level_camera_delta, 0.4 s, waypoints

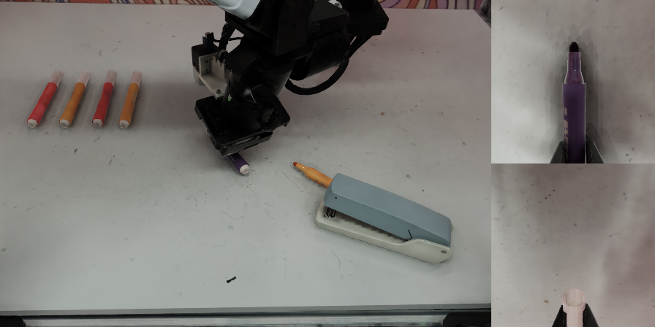R 147 322 541, -1 99 11, -15 -11 98, 14. L -11 391 413, -21 94 28, 86 4 52, 14. Camera 411, 2 71 70, 100 -3 0

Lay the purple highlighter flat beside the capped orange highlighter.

R500500500500500500486 L491460506505534485486
